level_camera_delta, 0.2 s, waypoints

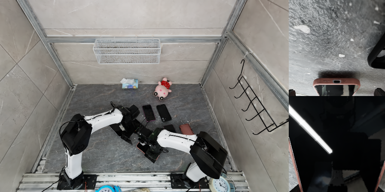R 67 864 259, 3 100 -2, 61 0 79, 73. L -55 839 350, 31 92 -24, 60 1 80, 90. Camera 888, 0 77 64, 100 0 0

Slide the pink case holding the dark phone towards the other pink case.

R500500500500500500488 L503504500500500502501
